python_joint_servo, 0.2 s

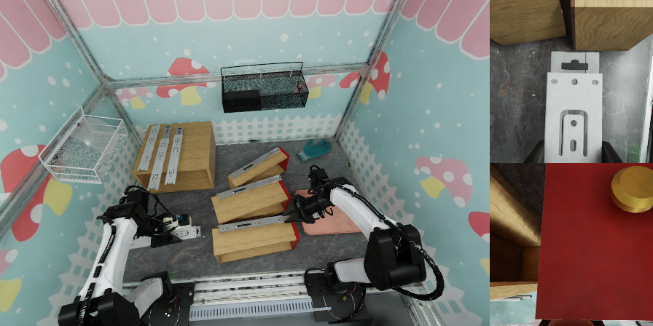R joints 7 79 54 -64 -48 90, 207 -155 138, -7 74 -67, -99 -10 -1, 23. L joints 9 63 52 -78 29 93, 170 249 140, 9 -47 -88, -99 -13 -3, 41. Camera -104 2 863, 63 -2 -77, -6 -100 -3
right.servo_j([0.127, 1.382, 0.943, -1.114, -0.844, 1.577])
right.gripper.move(0.023)
left.servo_j([0.165, 1.101, 0.909, -1.363, 0.501, 1.629])
left.gripper.move(0.041)

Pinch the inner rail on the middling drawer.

right.servo_j([0.137, 1.376, 0.946, -1.112, -0.840, 1.600])
right.gripper.move(0.000)
left.servo_j([0.405, 1.169, 0.948, -1.549, 0.464, 1.980])
left.gripper.move(0.000)
